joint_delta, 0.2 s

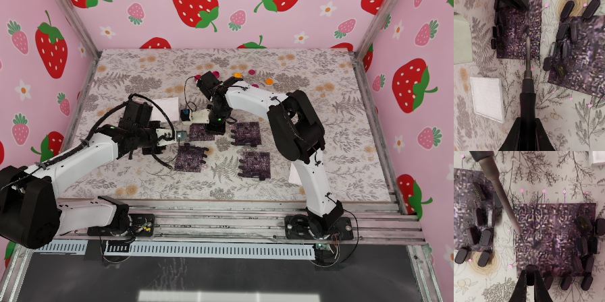R joints 43 127 98 -49 -13 -47, 325 44 38, 2 33 -94, 100 1 2, 9. L joints -21 69 37 -23 3 69, 274 188 80, 50 -26 -83, -86 -6 -50, 15. Camera -168 -40 832, 46 2 -89, 2 -100 -2

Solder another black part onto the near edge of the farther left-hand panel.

R502513499501488495491 L500500500500500500485
